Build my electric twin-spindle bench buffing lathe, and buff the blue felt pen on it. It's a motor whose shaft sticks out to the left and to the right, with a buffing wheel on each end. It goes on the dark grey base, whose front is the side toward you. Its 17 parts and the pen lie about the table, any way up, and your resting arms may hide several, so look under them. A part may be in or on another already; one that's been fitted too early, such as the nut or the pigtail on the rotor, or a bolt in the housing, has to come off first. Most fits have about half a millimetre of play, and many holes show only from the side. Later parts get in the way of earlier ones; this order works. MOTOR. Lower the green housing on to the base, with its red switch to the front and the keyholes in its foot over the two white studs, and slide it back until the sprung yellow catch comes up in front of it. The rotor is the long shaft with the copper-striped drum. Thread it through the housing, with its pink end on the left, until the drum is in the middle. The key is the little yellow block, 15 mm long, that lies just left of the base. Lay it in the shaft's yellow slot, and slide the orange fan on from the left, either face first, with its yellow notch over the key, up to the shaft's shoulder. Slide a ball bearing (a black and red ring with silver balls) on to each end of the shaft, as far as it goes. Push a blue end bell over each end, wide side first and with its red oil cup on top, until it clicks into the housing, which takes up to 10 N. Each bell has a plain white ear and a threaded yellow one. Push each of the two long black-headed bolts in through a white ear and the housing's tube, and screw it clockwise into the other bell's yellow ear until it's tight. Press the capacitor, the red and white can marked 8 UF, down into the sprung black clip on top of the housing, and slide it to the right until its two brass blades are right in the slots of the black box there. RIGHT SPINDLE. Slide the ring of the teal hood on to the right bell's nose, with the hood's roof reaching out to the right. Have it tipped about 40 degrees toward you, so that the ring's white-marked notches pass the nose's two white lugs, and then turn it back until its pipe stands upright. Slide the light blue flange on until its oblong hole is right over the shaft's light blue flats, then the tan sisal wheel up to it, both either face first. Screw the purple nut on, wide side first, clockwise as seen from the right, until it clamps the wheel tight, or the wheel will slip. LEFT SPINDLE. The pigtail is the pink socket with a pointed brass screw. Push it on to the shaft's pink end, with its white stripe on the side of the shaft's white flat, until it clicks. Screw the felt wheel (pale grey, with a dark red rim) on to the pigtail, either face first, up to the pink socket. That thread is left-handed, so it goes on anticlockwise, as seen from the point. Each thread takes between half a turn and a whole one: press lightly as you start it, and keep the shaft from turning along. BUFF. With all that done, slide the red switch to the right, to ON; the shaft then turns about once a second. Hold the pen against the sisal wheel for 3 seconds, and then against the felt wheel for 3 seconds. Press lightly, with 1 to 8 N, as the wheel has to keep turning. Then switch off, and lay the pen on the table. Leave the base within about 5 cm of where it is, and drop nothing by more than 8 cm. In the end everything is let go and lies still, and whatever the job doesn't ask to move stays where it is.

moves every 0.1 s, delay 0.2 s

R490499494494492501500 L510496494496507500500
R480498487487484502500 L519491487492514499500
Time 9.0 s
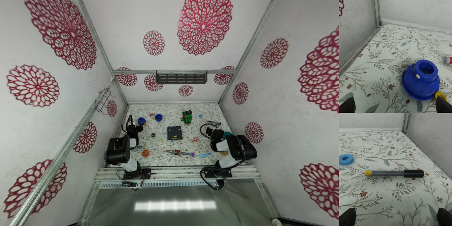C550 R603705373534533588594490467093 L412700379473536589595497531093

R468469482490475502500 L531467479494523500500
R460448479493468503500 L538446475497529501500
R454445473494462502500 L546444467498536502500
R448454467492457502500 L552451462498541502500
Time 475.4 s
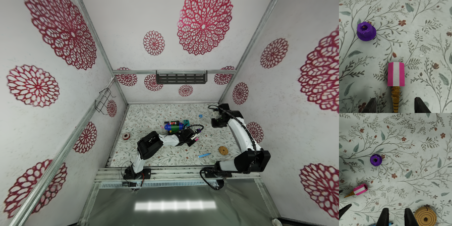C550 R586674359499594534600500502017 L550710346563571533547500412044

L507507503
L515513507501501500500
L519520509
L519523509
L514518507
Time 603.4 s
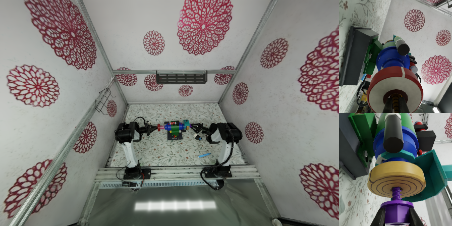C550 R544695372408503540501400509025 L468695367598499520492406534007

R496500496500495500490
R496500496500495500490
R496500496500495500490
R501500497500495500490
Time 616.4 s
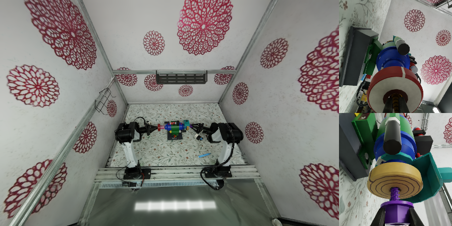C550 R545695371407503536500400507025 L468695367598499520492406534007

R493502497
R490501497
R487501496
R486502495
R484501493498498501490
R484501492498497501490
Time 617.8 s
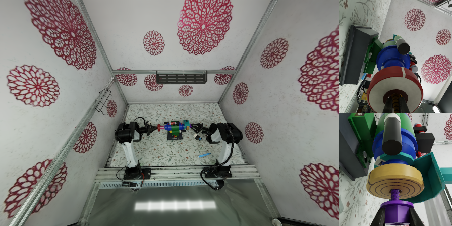C550 R544695372408502539500400507025 L468695367598499519492406534007

R485502492498495500490
R485501492498495500490
R484501492498495500490
R484501492498495500490
R485502492498494500490
R485501492498492500490
R485502492499493499490
R485502493499495497490
R485502493498497498490
R487500494499499499490
R494499495498501502490
R496499495498500504490
R497499495498498505490
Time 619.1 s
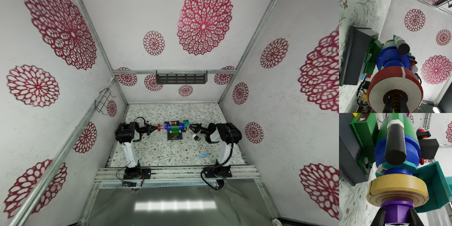C550 R541695371408504539499400507025 L468695367598499520492406534007

R497499495498495504490
R497499495498495501490
R496499495498496498490
R496500495499496498490
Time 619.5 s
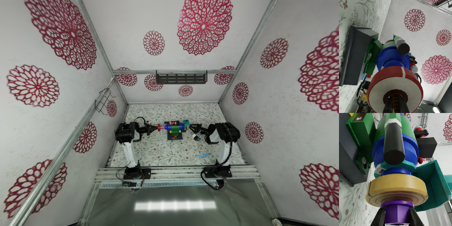C550 R541695371408501539502400507025 L468695367598499520492406534007

R496500495498497499490
R496500495498497499490
R496499495498497499490
R496499495498497500490
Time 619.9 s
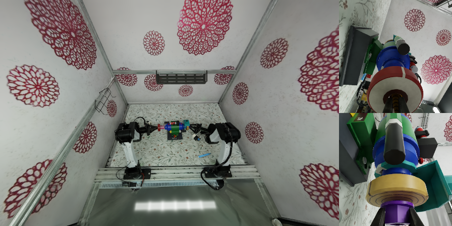C550 R541695371408502539501400507025 L468695367598499520492406534007

R497500495498497500490
R497500495499497500490
R497500495499497500490
R497500495499497500490
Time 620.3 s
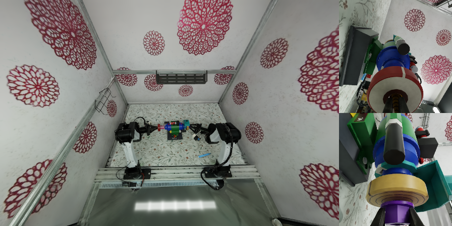C550 R541695371408503539500400508025 L468695367598499520492406534007

R497500496500497500490
R497500496
R497500496
R497500496
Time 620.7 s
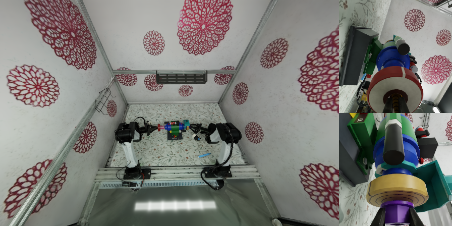C550 R541695371408503538500400509025 L468695367598499520492406534007

R497499496
R498500497
R498500497
R498500497
R498500498
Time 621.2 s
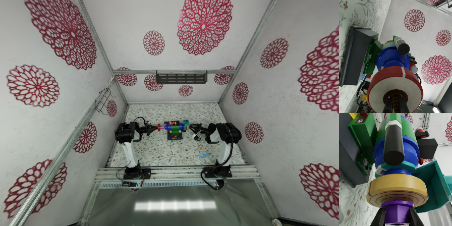C550 R541695371407503537500400509025 L468695367598499520492406534007

R498500498
R498500498
R498500498
R499500498
R499500498
R498500498
R499500498
R499500498
R499500498
R498500500 L501500500520501504494
R498500501 L501500500541500507494
R497500501 L501500500559500511494
R497500501 L501501500568500513494
R498500501 L501501500573500514494
R497500501 L501502500575500514494
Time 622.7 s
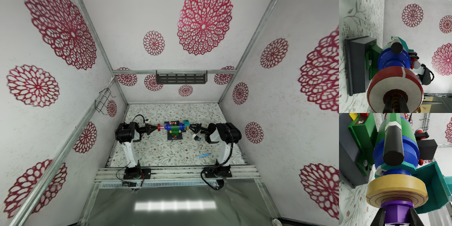C550 R540695371407503537500400509025 L468695367598499520500400492007

R497500501 L501502500577500514494
R497500501 L501502500577500515494
R497500501 L501502500578500515494
R497500501 L501502500578500515494
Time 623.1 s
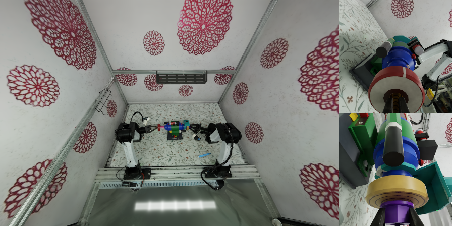C550 R540695371407503536500400509025 L468695367598499520513429430007

R498500501 L501501501577499515494
R497500501 L501501501576499514494
R497500501 L501501501575499514494
R497500500 L501501501576499514494
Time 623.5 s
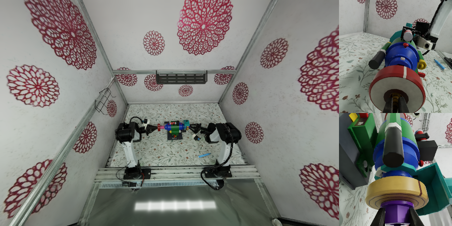C550 R540695371407503536500400509025 L468695367598499519519496402007

R497500500 L501502501577499514494
R498500500 L501502501577499514494
R498499501 L501501501577499514494
L501501501577499514494
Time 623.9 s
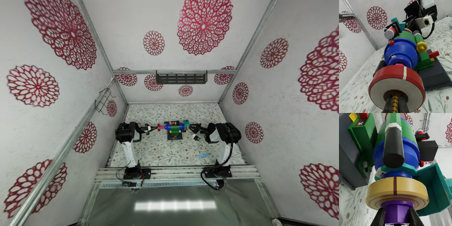C550 R539695371407503536500400509025 L468695367598499519516563424007

L501501501577499514494
L501502501577499514494
L501502501556500511494
L501502501535500507494
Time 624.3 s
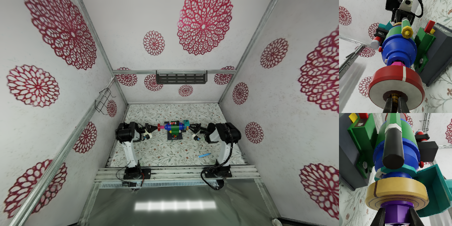C550 R539695371407503536500400509025 L468694367598499520504599486007

L501502501518500504494
L501501500508500502494
L501500500503500501494
hold
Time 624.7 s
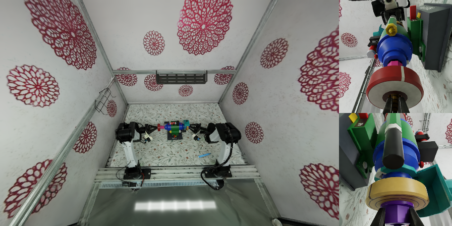C550 R539695371407503536500400509025 L468695367598499520498599515007

hold
hold
hold
hold
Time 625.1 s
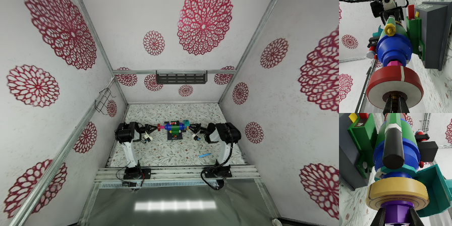C550 R539695371407503536500400509025 L468695367598499520497598517007

hold
L501500500499500500514
L501500500499500500511
L501500500499500500508
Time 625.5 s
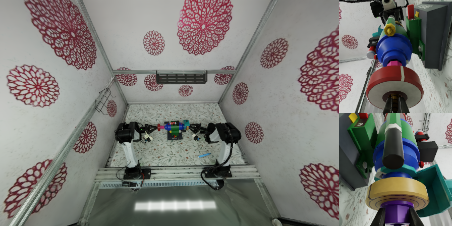C550 R539695371407503536500400509025 L468695367598499520497598517008

L497499501
L497499501
L497499501
L497499501
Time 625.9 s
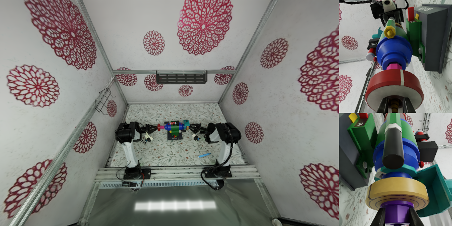C550 R539695371407503536500400509025 L469695367598499519498599516017

L498499501
L498499501481500496500
L499499500461500493500
L499500500445500490500
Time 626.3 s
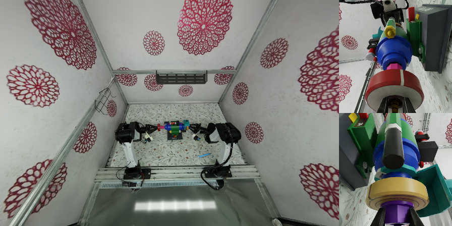C550 R539695371407503536500400509025 L469695367598499519498599514017

L499500500436501488500
L499501500431501487500
L499502500428501486500
L500502500447501490500
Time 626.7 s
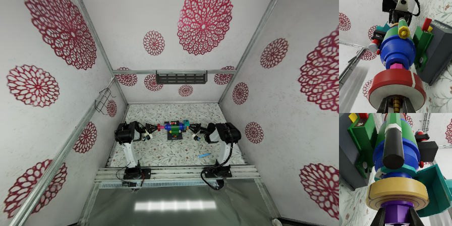C550 R539695371407503536500400509025 L468695367598500519508592461017

L500501500467501493500
L500502500483500496500
L499504500492500498500
L499506500495500499500
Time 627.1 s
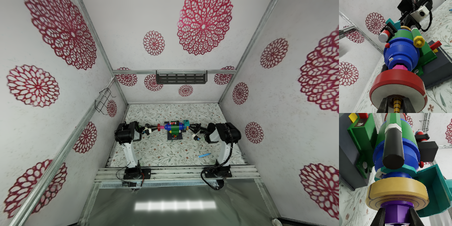C550 R539695371407503536500400509025 L468693367598499519515567427017

L499507500497500499500
L500506500
L500504500
hold
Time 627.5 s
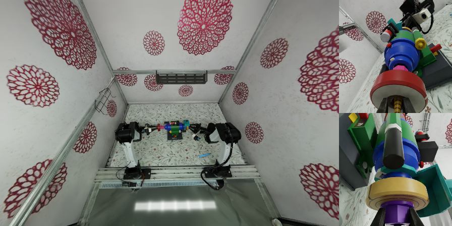C550 R539695371407503536500400509025 L468695367598499519515564424017

hold
hold
hold
hold
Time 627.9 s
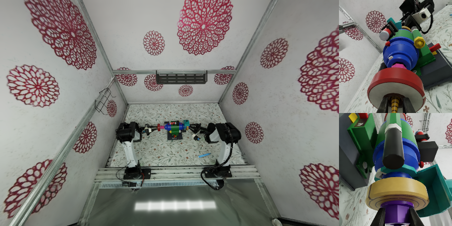C550 R539695371407503536500400509025 L468695367598499519516564425017

hold
L500501500500500500483
L500501500500500500483
L500501500500500500493
